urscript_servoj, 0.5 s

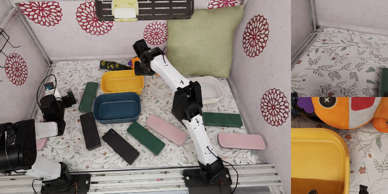R joints 28 141 139 -61 4 26, 519 -39 131, 46 15 -88, 7 -99 -13, 43. L joints 7 88 24 48 -6 -3, 399 376 127, 94 22 -27, 24 -97 3, 93. Camera -139 -30 838, 57 -2 -82, -4 -100 0
servoj([0.4838, 2.4577, 2.4257, -1.0727, 0.0690, 0.4451]) # right
rq_move(137) # right
servoj([0.1285, 1.5401, 0.4250, 0.8349, -0.1079, -0.0507]) # left
rq_move(0) # left

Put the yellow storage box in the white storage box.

servoj([0.4683, 2.5522, 2.3885, -0.9636, 0.0413, 0.3926]) # right
rq_move(136) # right
